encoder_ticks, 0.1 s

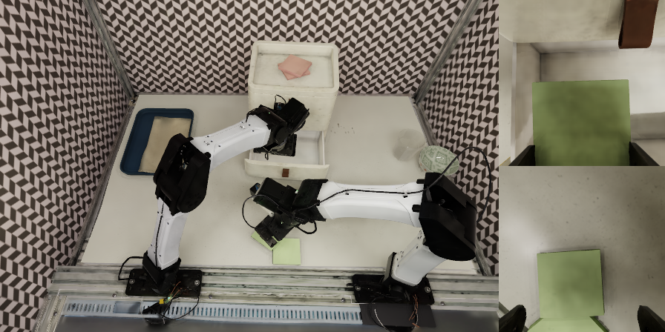R joints 68 93 60 -40 6 19, 149 6 66, 21 23 -95, 73 -68 -1, 93. L joints -45 117 100 -49 -20 -35, 386 6 119, 50 -2 -87, -9 -100 -2, 74. Camera -198 47 859, 57 4 -82, 3 -100 -2
2819,3102,2735,1592,2118,2267,93,1534,3375,3184,1488,1823,1650,74

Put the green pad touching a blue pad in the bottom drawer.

2834,3126,2739,1596,2114,2249,94,1534,3375,3184,1488,1823,1650,33
